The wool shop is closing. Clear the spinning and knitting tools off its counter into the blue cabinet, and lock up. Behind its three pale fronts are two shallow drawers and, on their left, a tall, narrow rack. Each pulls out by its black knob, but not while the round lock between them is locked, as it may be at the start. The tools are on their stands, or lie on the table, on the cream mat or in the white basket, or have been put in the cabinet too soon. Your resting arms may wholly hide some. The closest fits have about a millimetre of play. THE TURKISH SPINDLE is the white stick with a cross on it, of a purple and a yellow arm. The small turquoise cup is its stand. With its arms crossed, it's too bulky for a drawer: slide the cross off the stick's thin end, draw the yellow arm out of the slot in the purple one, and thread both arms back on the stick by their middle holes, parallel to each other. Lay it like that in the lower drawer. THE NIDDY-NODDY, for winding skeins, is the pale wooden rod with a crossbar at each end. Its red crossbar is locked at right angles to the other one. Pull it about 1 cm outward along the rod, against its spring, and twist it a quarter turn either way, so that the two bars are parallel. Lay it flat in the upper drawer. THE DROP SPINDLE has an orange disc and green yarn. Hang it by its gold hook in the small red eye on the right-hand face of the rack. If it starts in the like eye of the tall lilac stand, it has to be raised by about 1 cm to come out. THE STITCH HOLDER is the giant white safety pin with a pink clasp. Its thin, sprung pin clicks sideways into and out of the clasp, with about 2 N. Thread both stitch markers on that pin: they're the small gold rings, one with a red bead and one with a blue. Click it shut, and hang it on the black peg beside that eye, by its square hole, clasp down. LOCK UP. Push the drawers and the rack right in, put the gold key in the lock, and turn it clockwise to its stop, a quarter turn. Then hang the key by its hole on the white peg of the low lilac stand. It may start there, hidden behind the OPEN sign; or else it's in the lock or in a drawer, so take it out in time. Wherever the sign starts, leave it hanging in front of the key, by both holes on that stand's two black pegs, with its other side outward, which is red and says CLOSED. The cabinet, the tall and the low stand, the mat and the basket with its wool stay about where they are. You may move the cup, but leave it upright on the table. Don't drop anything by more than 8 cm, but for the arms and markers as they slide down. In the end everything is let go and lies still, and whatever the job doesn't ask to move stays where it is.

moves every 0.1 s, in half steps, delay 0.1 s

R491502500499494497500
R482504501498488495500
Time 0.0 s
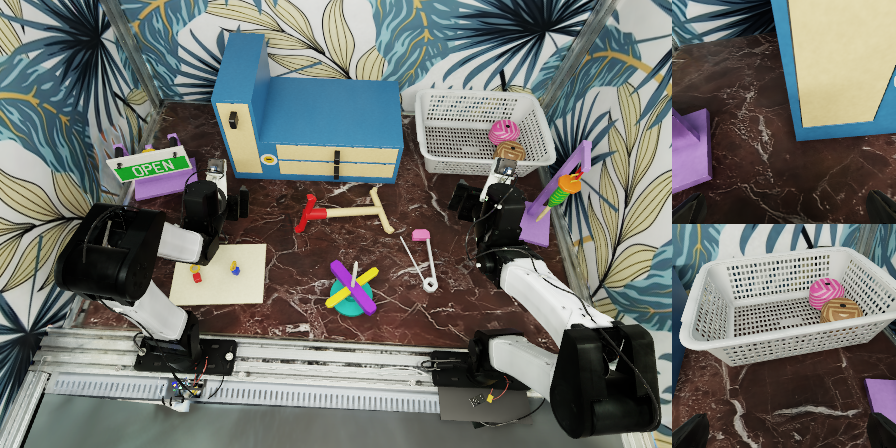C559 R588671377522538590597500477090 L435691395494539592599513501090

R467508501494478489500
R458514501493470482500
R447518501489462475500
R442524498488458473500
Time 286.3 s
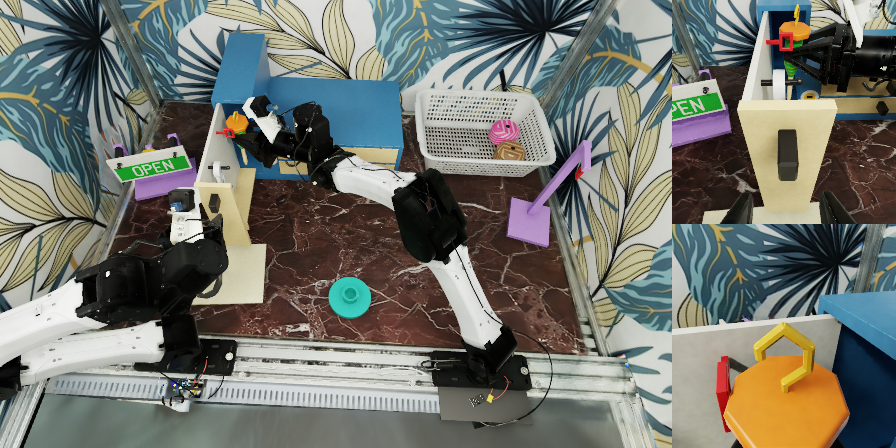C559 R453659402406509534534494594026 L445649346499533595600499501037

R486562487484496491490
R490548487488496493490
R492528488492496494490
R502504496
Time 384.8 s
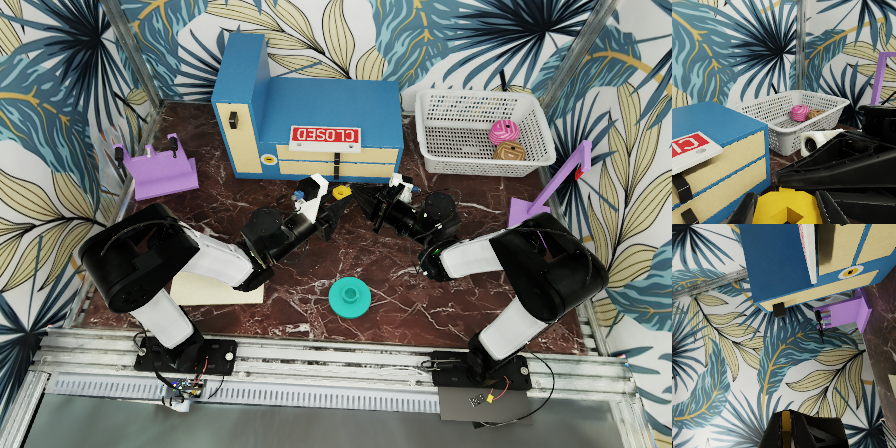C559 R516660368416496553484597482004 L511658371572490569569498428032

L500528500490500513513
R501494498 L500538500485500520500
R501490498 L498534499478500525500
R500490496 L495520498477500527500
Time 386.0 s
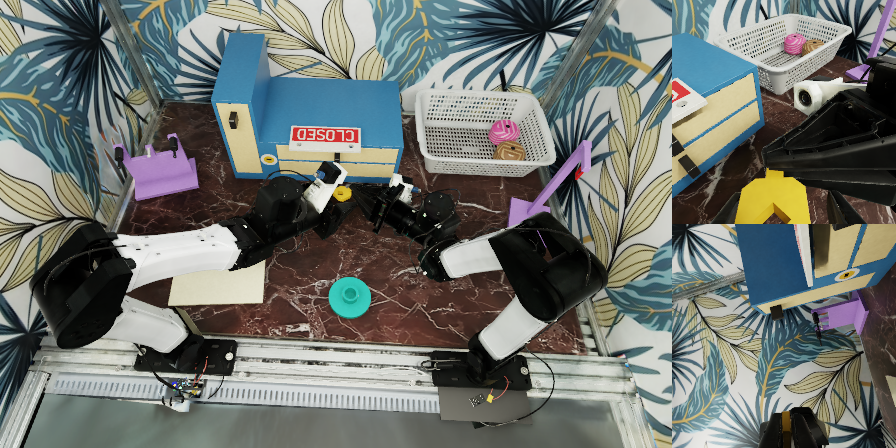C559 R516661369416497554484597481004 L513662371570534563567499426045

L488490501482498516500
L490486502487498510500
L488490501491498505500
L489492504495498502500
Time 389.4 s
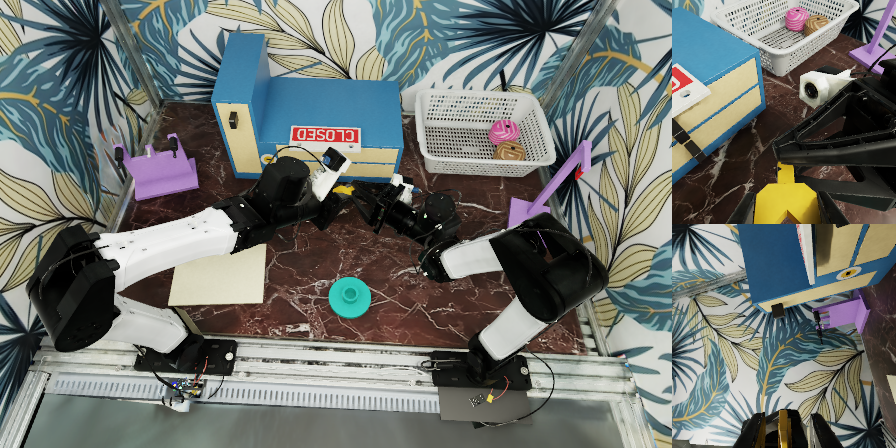C559 R516661368416496554484597481025 L511660371567544560567498426031

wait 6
R503498497
R507498494
R521500483
R532502472500498500500
R546502466
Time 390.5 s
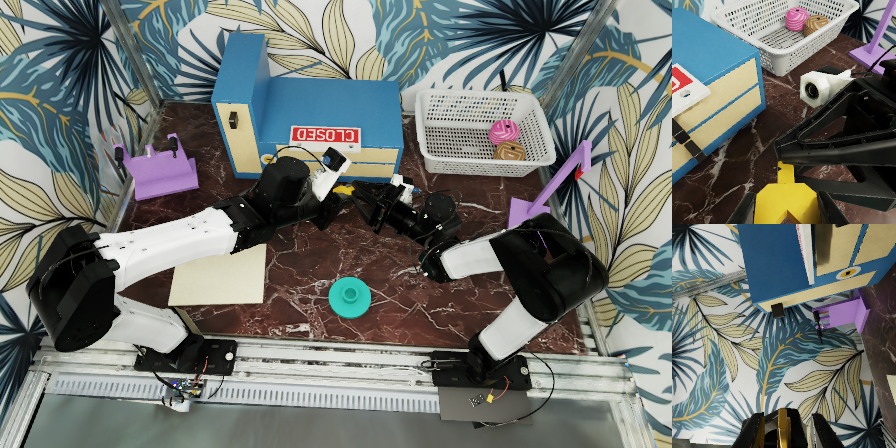C559 R517662367416497554484597481026 L511660371567544560567498426031

R551496463502500501500
R543494467
R535496470
R520498480 L490496513506492496490
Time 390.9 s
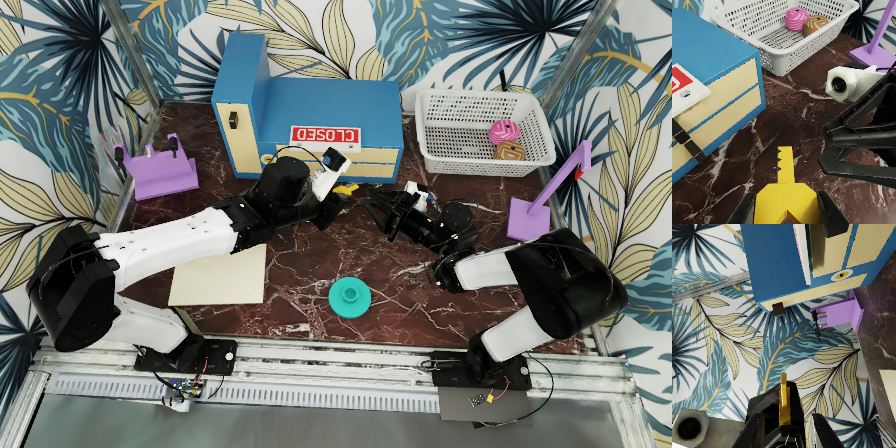C559 R525661363416496555484597482026 L511660371567544560567498426031

R511502485 L482490525512486492490
R505500489 L459502539516474489490
R505500489 L438520547517464490490
R507502490 L424538549517458492490
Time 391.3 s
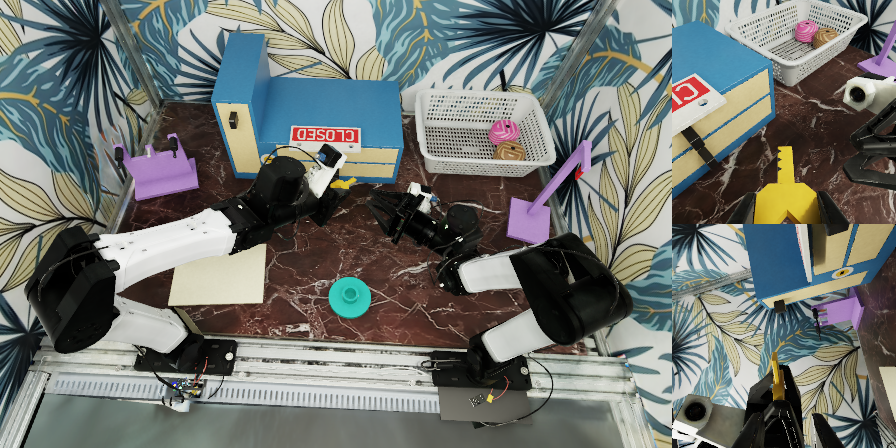C559 R525661362416496554484597482026 L507660375563538567573499432031

R506502492 L421538550517456490490
R505500493 L435524543516464489490
R503496497 L435522543516464488490
R501498498 L432526545516462488490
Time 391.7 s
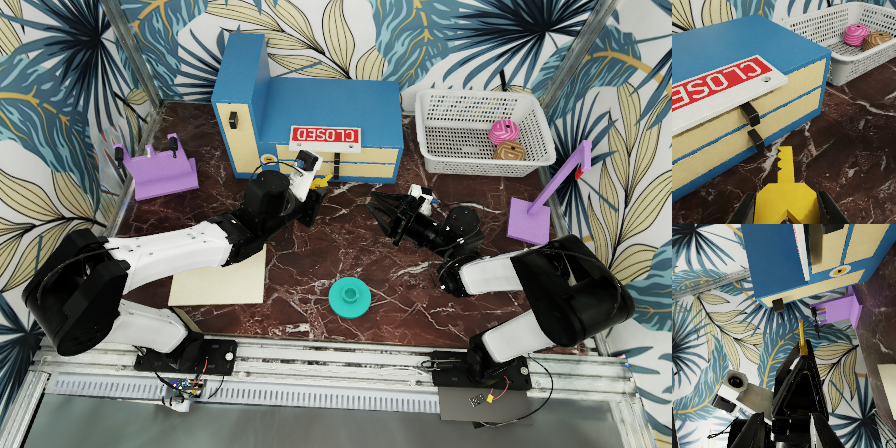C559 R526661361416496554484597481026 L496664381551531580584501446031

R501500498 L440536537513466490490
L436544537512466492490
L430538539515464491490
L435532535514466493490
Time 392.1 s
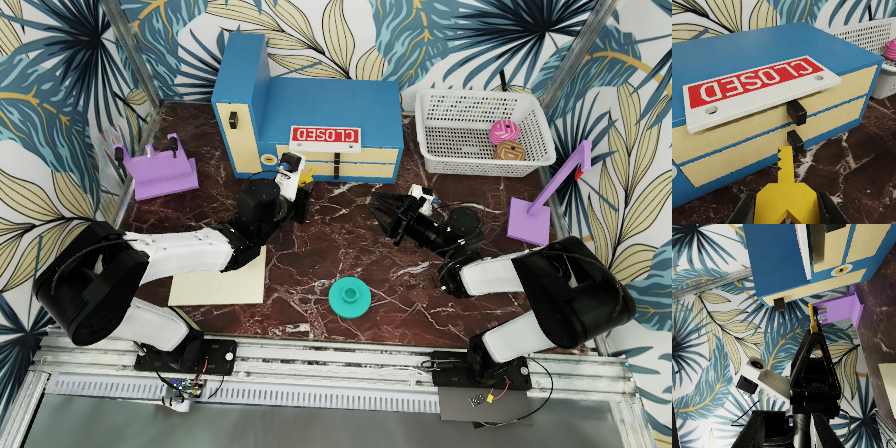C559 R526661361416496554484597482026 L486670386538525589592500461031

L433536534512466492490
L430536535515464491490
L432538529512466492490
L431548527509468495490
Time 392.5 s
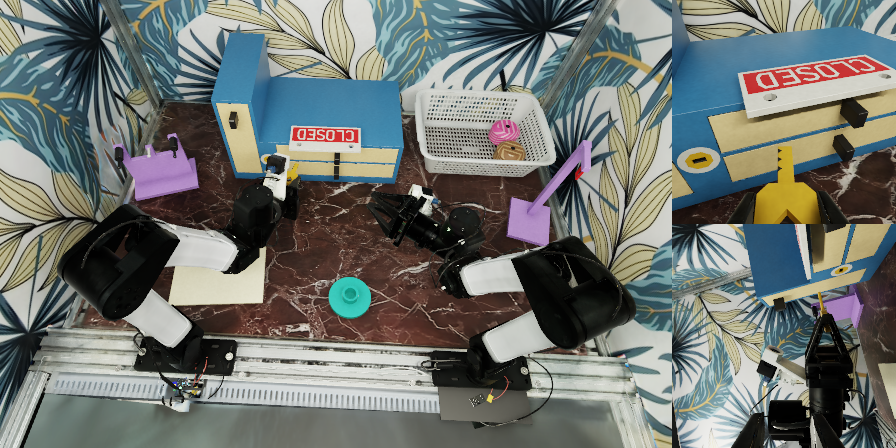C559 R526661361416496554484597482026 L476676392523520595597500477031

L435544524506470496490
L438548523506470496490
L444548519503474499490
L454542515500480500490
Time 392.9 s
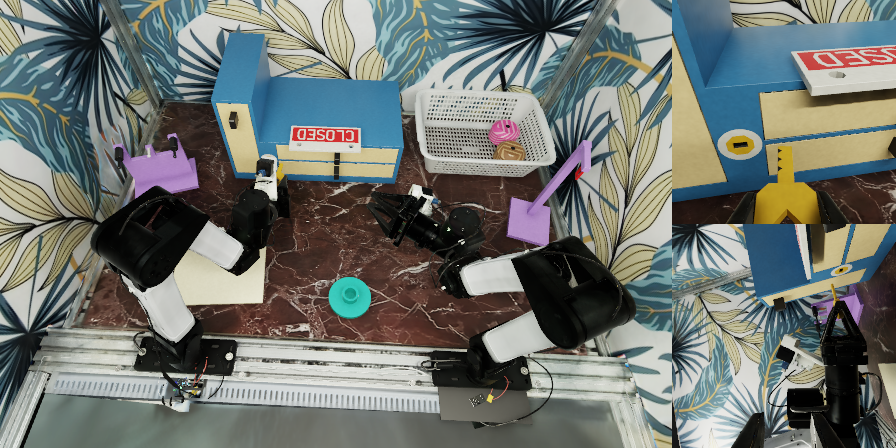C559 R526661361416496554484597482026 L468683396510517598599500490031

L459534513500482500490
L467528511500486500490
L477524507500490500490
L483518510500492500490
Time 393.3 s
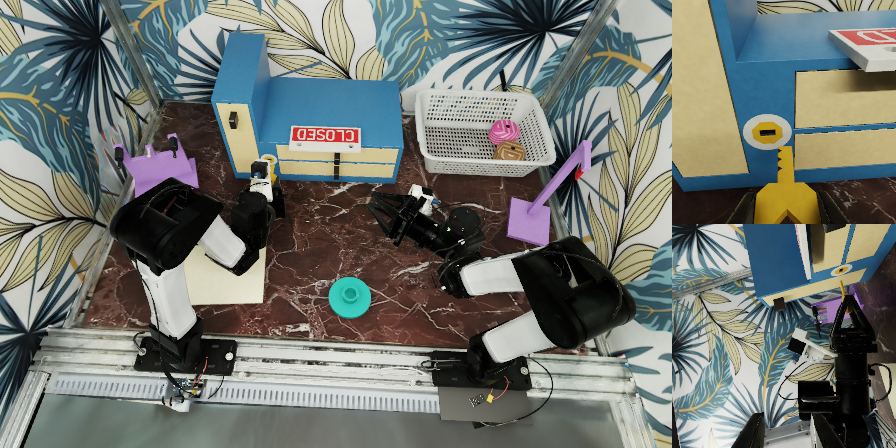C559 R526661361416496554484597482026 L464686398504517598600500496031

L486514511500494500490
L486514516500494500490
L487518514499494502490
L491520511
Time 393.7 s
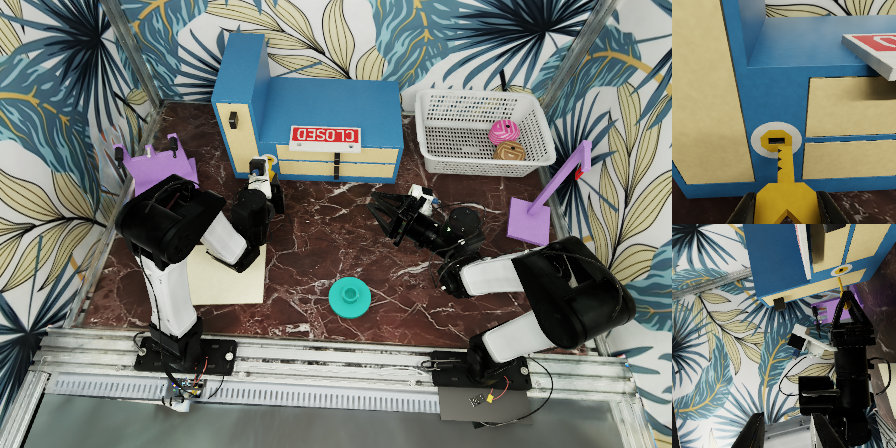C559 R526661361416496554484597482026 L463686401502515599600499498031

L494520508
L494518504
L493518501
L493522497
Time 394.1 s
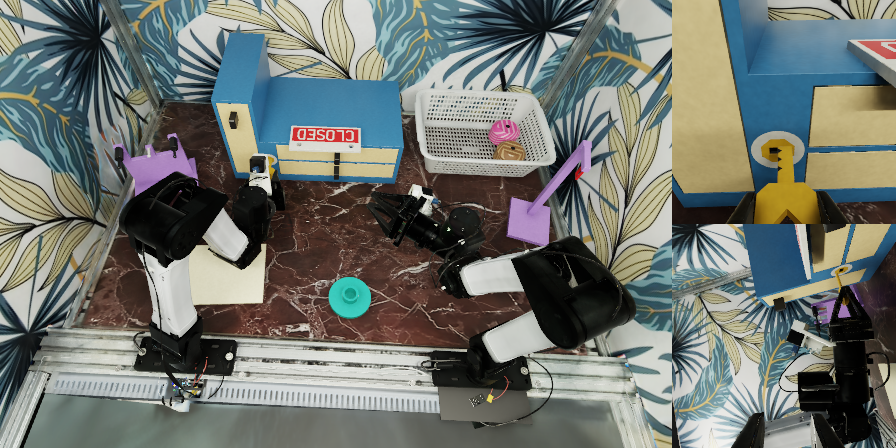C559 R526661361416496554484597482026 L463686403501514599600498499031

L491522496495498502490
L493522495495498502490
L493522495495498502490
L493520495
L495514496
L495508496
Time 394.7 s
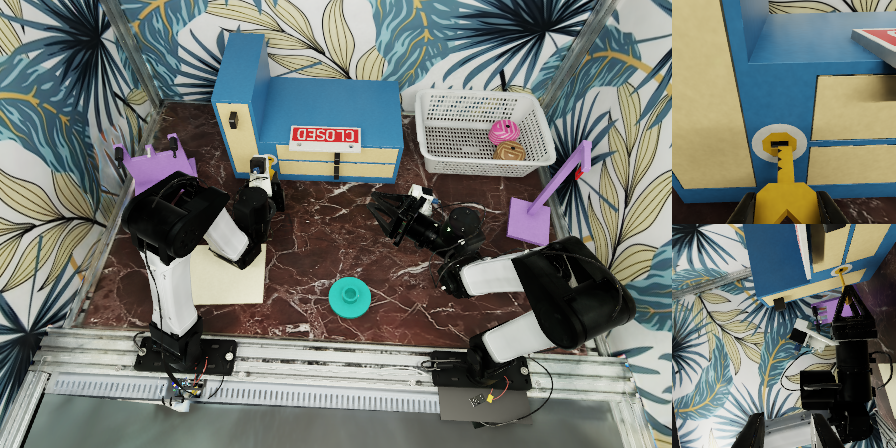C559 R526661361416496554484597482026 L462688403501516599600499499031

L495506496
L495504496
L497504497
L498502499
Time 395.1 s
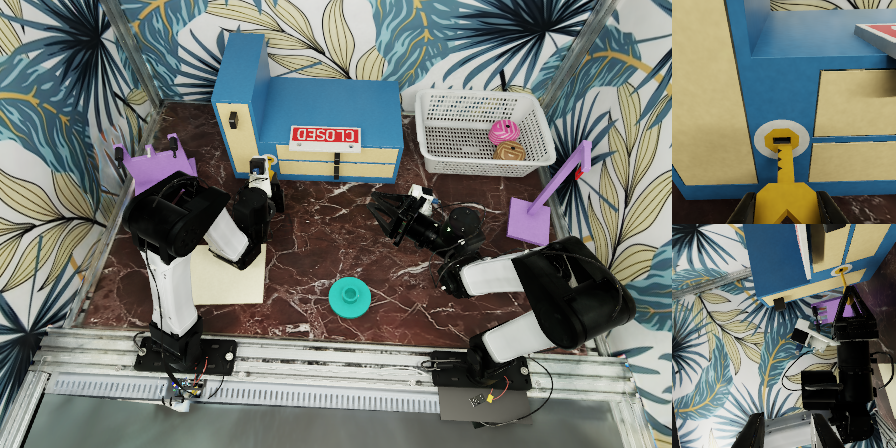C559 R526661361416496554484597482026 L462688402500517599600499500031

L498502499
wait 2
L499500502
L501500503
L500500504
L502500505
L501500507
L503498508
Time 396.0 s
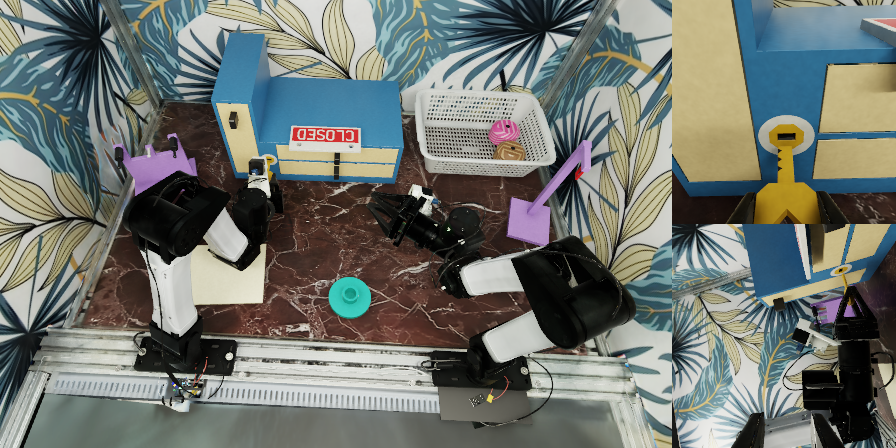C559 R526661361416496554484597482026 L461689402499517599600500501031

L503496508
L505494509
L507492510
L507492510
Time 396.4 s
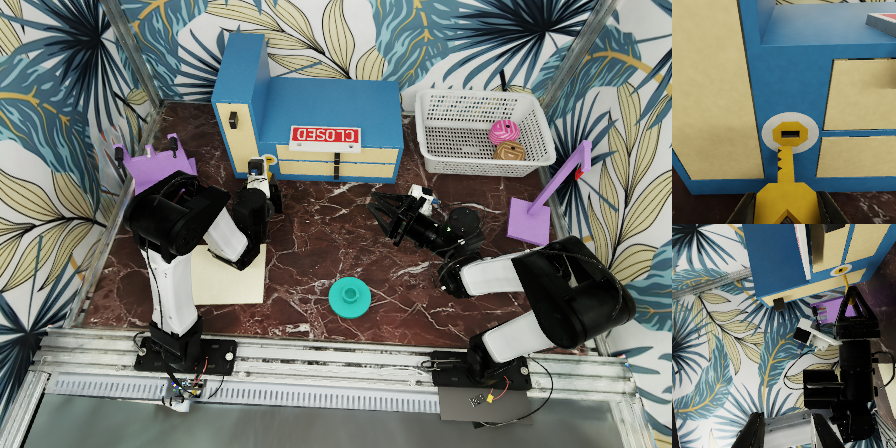C559 R526661361416496554484597482026 L460689402499518598600500501031

L508492512
L506494511
L505498509
L505502504
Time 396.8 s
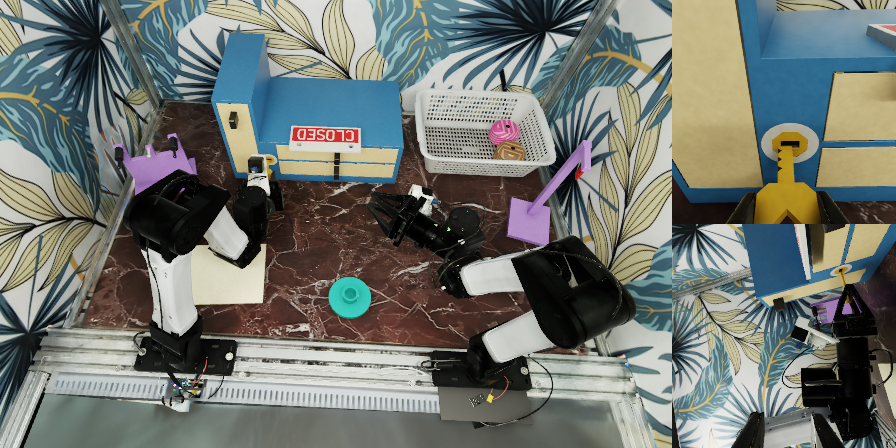C559 R526661361416496554484597482026 L461688404499516599600499502031

L505502504
L505502504
L504502506
L504502506
L503504503
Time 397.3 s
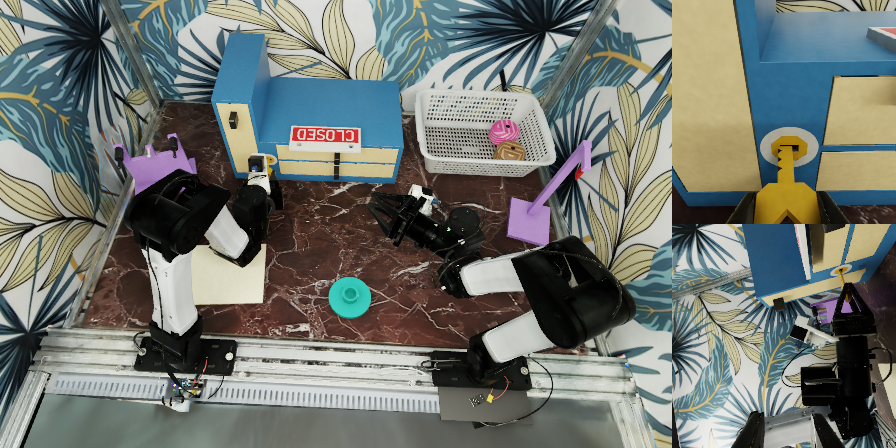C559 R526661361416496554484597482026 L461688404499516599600499501031

L503504503
L504504506
L503504508
L502504510
L504504511
L503504512
L503504512
L503504512
L503504512
L503504512
L503504512
L503502512
L503502512
L503502512
L503502512
L503502512
L503502512
L503502512
L503502512
L504502511
L503502508
L503502503
L503502497
L502504490
L503504484
L504504476
L503504469
L503498469
L503488473
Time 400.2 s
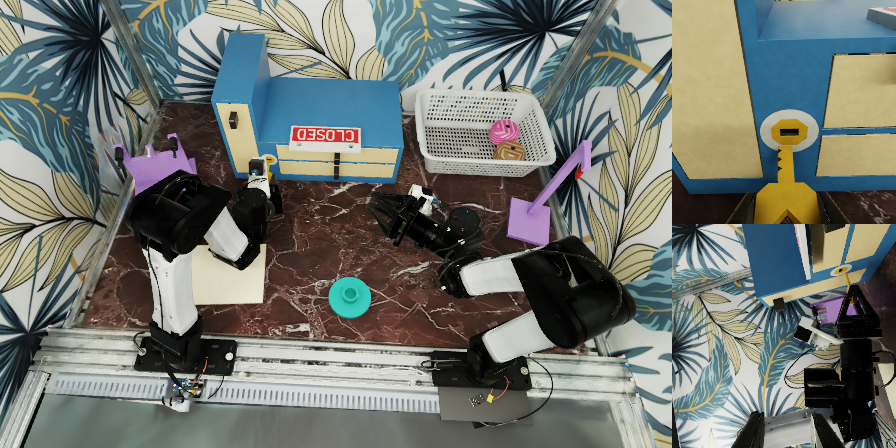C559 R526661361416496554484597482026 L461691402500519598600501500031

L501480483505500498490
L499476493508498497490
L499474502508498497490
L499476508508498497490
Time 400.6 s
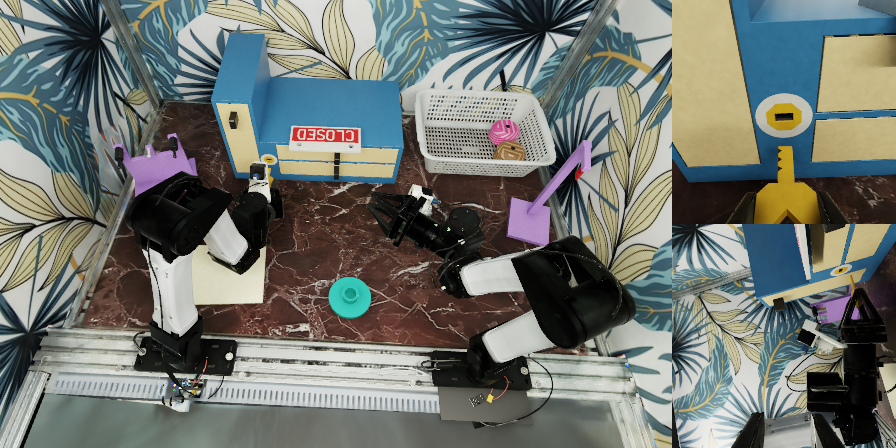C559 R526661361416496554484597482026 L461691400500519598600501499031

L501478507505498498490
L502478510505498498490
L501482512
L500486509
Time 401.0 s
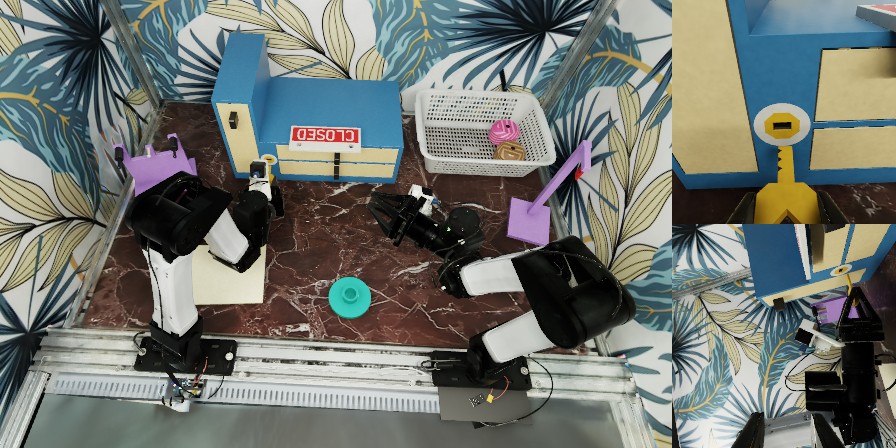C559 R526661361416496554484597482026 L462690402501518598600500499031

L498490504
L497494501
L496494498
L496496498
L496494498
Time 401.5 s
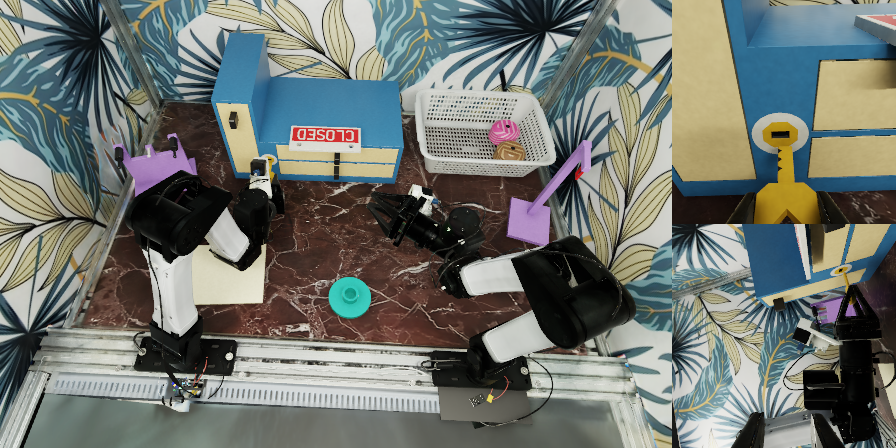C559 R526661361416496554484597482026 L462689402501517598600500500031

L496494498
L497494501
L497492501
L497492501
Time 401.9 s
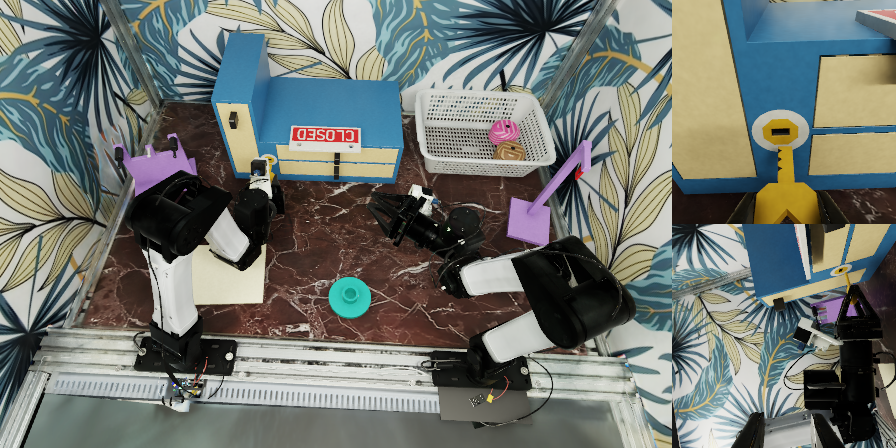C559 R526661361416496554484597482026 L462690402500518598600500500031

L497492501
L498496499
hold
hold
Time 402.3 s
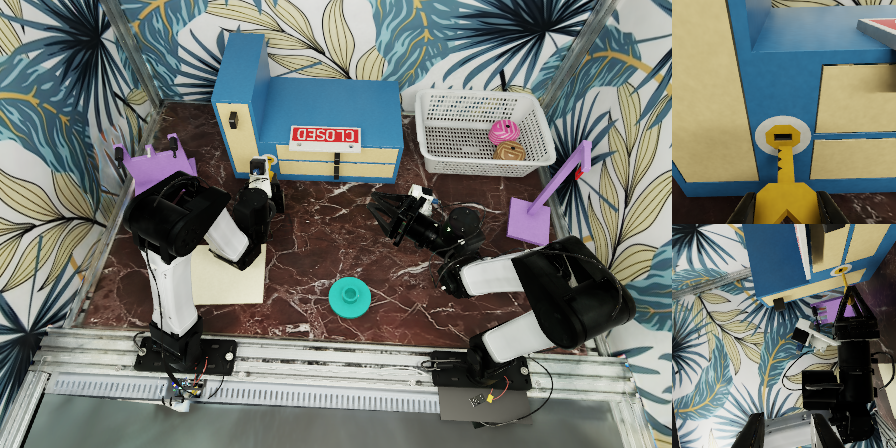C559 R526661361416496554484597482026 L462689402499517599600500501031

hold
L500500500
hold
L499500502
L500500504
L500500504
L502500505
L501500507
L503500508
L503500508
L506500507
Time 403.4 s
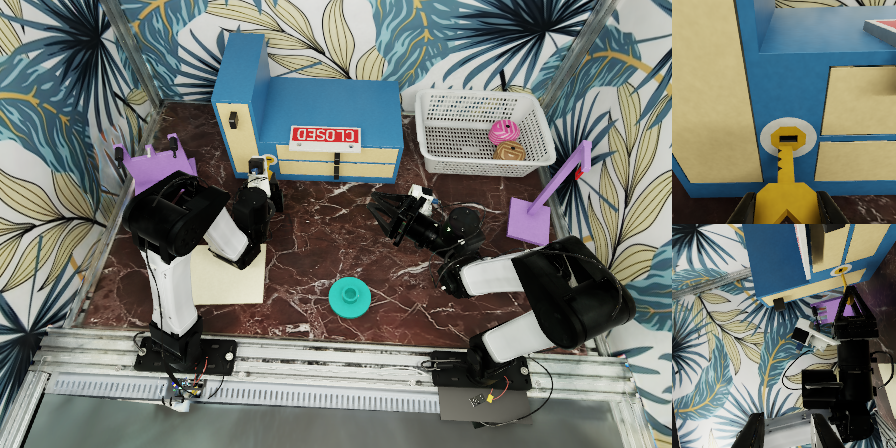C559 R526661361416496554484597482026 L461688403499517599600500501031

L506500507
L506502507
L505502509
L506502507
L504506506
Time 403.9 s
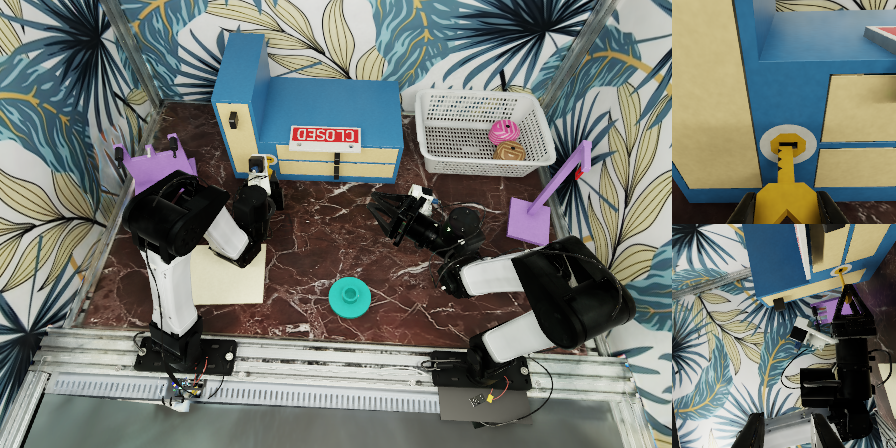C559 R526661361416496554484597482026 L461687404498516599600499502031

L503508503
L503508503
L503508503
L505510504
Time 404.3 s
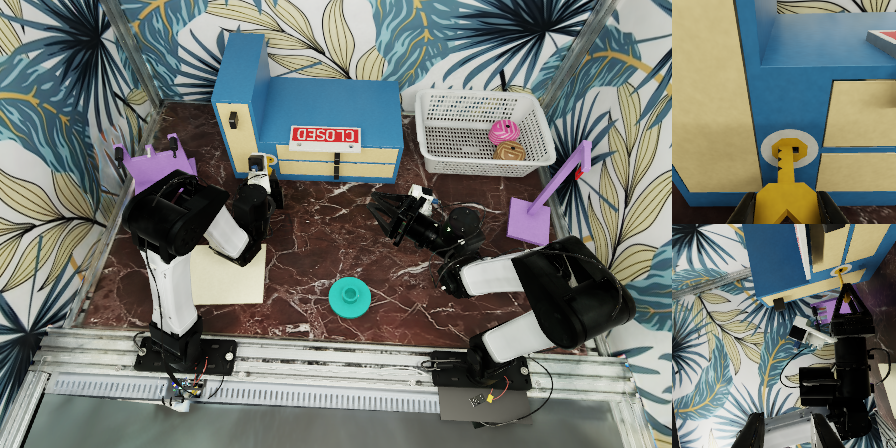C559 R526661361416496554484597482026 L461687404498516599600499502031

L505508504
L505510504
L506510507
L505510509
L506510511
L506510511
L506508511
L506508511
L506510511
L506508511
L506510511
L506508511
L506510511
L506510511
L506508511
L506508511
L506508511
L506508511
L506508511
L506508511
L507508510
L506508507
L505508502
L505508498
L506510492
L505510485
L506510476
L506510467
L505510465
L506502467
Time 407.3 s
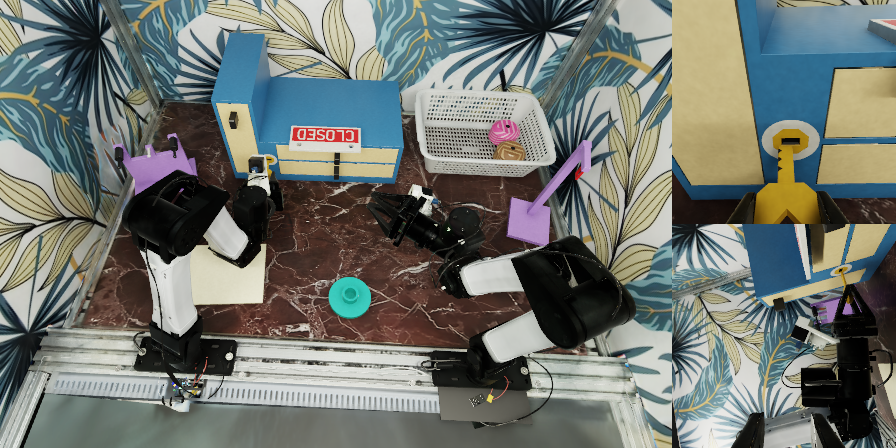C559 R526661361416496554484597482026 L461690402499519598600501501031

L503492477
L499488487506500496490
L499486497506500496490
L499488502505500498490
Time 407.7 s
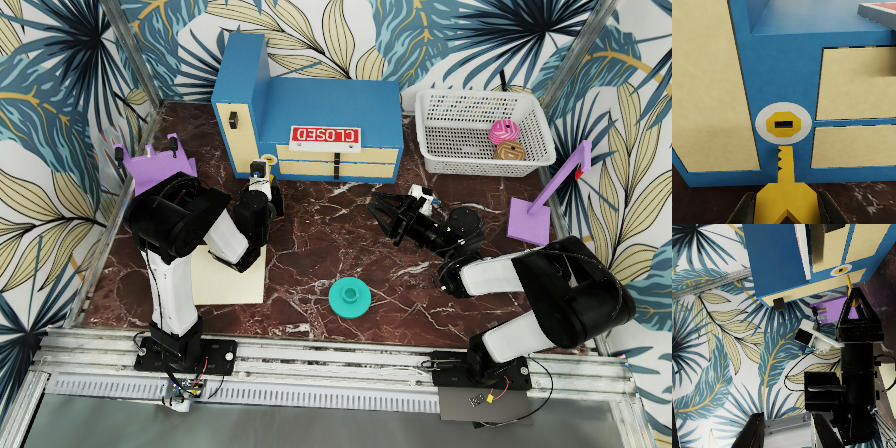C559 R526661361416496554484597482026 L462690401500519598600501500031

L504490502
L504490506
L501492507
L500496504
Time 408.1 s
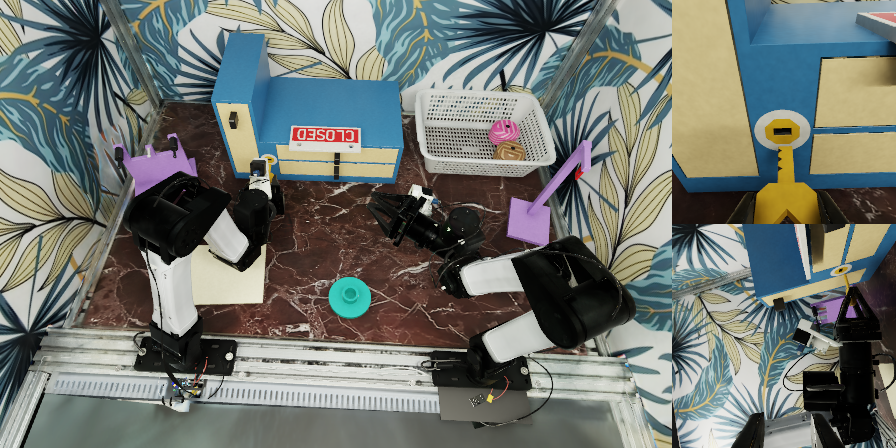C559 R526661361416496554484597482026 L462689402500517599600500500031

hold
L502502496
L502504496
L503504497
L503504497
L502504496
L502504496
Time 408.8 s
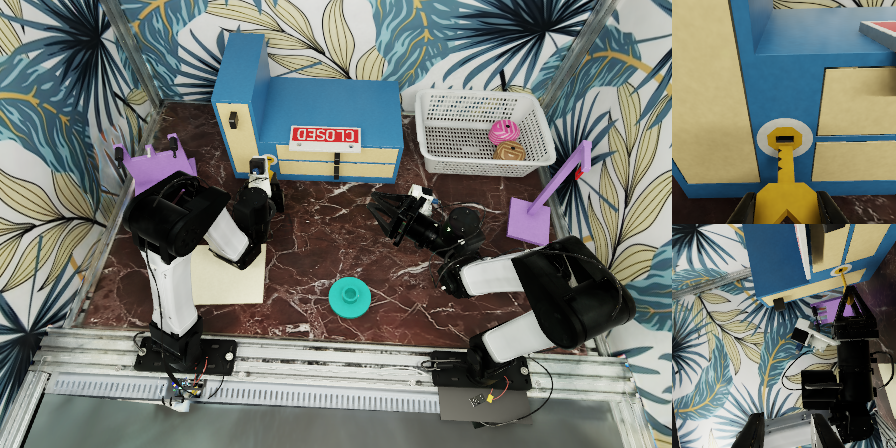C559 R526661361416496554484597482026 L462688402499517599600500501031

L502504496
L502504496
L502504496
L502504496
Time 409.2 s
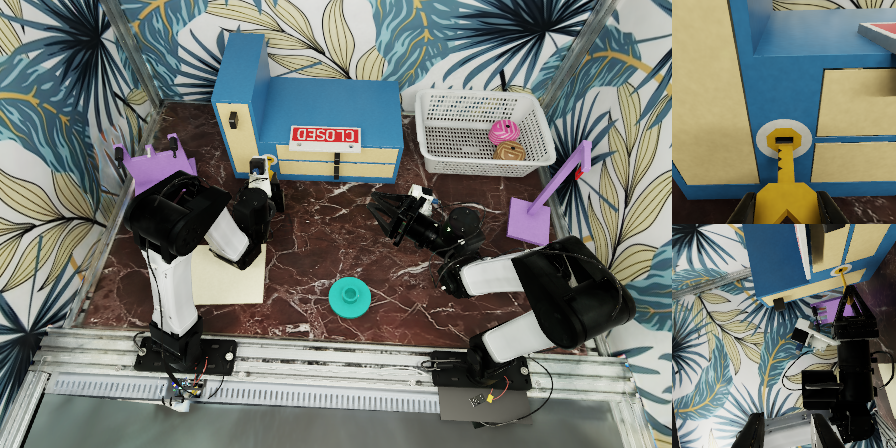C559 R526661361416496554484597482026 L462688403499516599600499501031

L499504497
hold
L500502500
hold
L501502503
L500502504
L502500505
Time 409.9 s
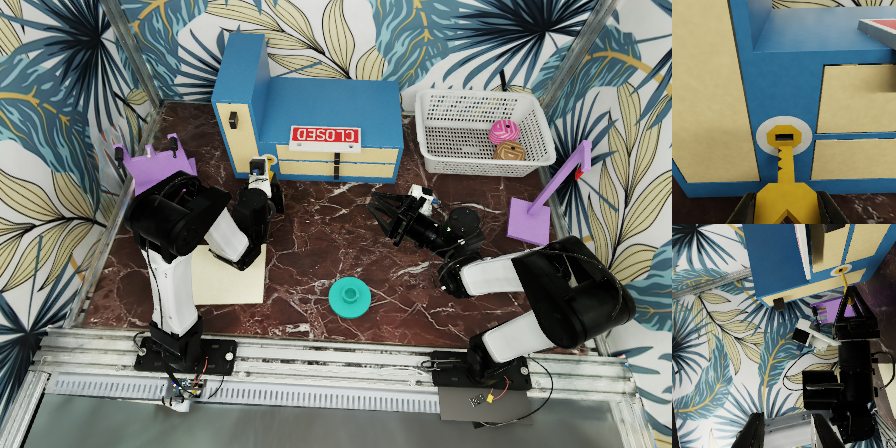C559 R526661361416496554484597482026 L462689402500517599600500500031

L503498508
L503496508
L503496508
L502494510
L502494510
L503494512
L501496512
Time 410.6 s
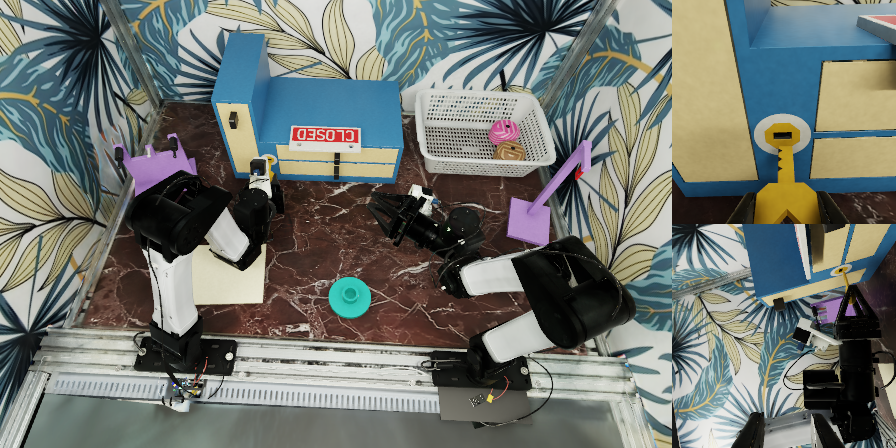C559 R526661361416496554484597482026 L462689403500516599600500500031

L499502508
L498504505
L498504505
L497502507
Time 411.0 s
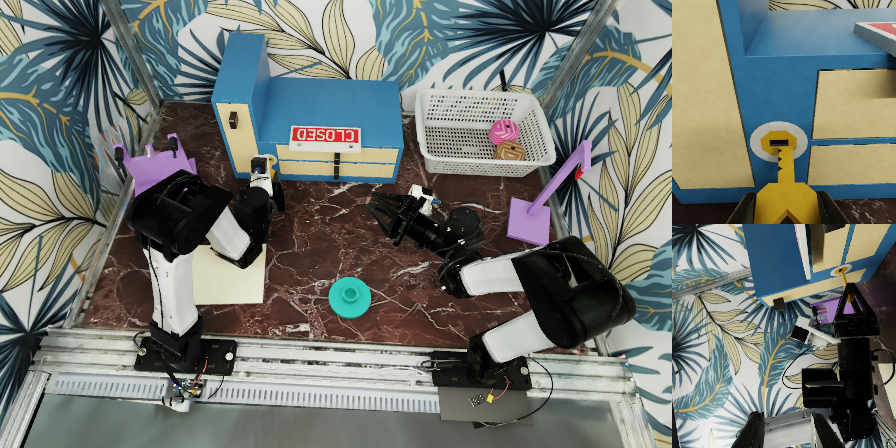C559 R526661361416496554484597482026 L463688404500516599600499500031

L497502507
L495504507
L496504505
L498504505
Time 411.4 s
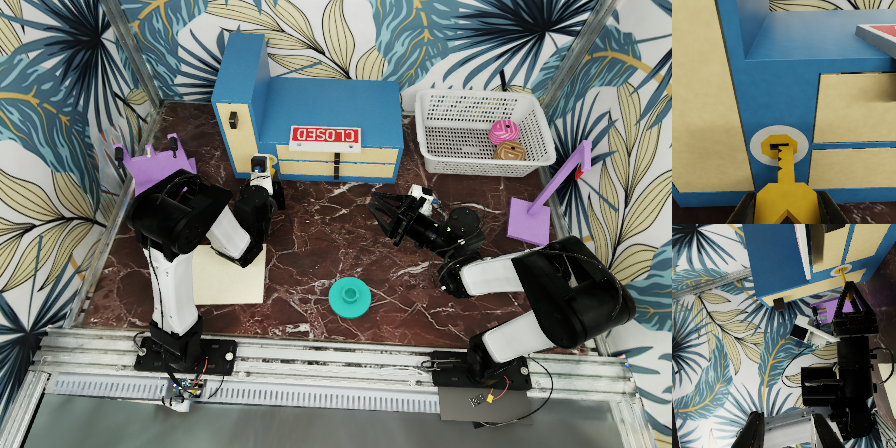C559 R526661361416496554484597482026 L462688404500516599600499500031

L498502505
L499502508
L498502510
L498502510
L499502513
L499502513
L499502513
L497500512
L497500512
L497500512
L497500512
L498500510
L498500510
L498500510
L498500510
L498500510
L498500510
L498500510
L498500510
L499500508
L498500504
L498500499
L497502497
L493504495
L492504494
L490506493
L490506493
L490508493
